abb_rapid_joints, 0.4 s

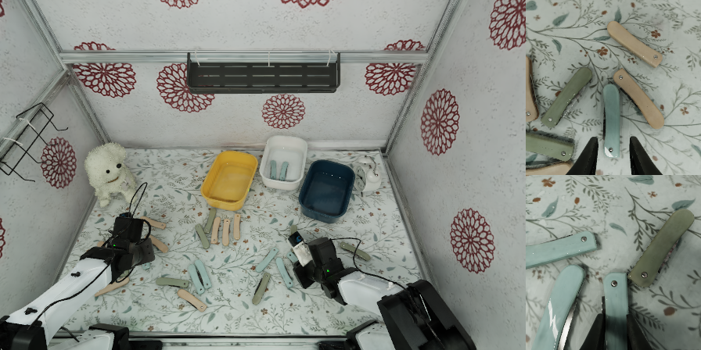R joints 23 75 17 3 -9 -9, 248 -169 14, 51 37 -77, 58 -81 0, 22. L joints -8 66 31 -26 -16 -22, 266 308 69, 51 17 -84, 31 -95 -1, 28. Camera -130 -62 893, 64 0 -77, 0 -100 0
T_ROB_R: MoveAbsJ [23.1,75.3,16.8,3.1,-8.6,-8.8], vmax, fine, tool0;
T_ROB_R: g_MoveTo 22.3;
T_ROB_L: MoveAbsJ [-8.4,66.1,31.1,-26.4,-16.0,-21.7], vmax, fine, tool0;
T_ROB_L: g_MoveTo 28.0;

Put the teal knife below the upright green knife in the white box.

T_ROB_R: MoveAbsJ [22.3,69.3,25.9,-12.4,-8.5,-7.8], vmax, fine, tool0;
T_ROB_R: g_MoveTo 0.0;
T_ROB_L: g_MoveTo 27.0;
